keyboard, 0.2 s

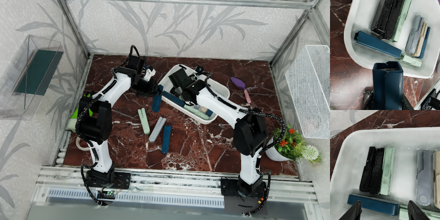R 119 801 555, 13 74 66, 87 23 -43, 55. L -29 820 534, 64 76 12, 77 -62 -16, 29. Camera 950, 1 88 47, 100 -1 0

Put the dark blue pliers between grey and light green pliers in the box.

R> a16 r18 s48 k1 q10 j7 L> d26 f7 w2 k3 q3 l9 x11
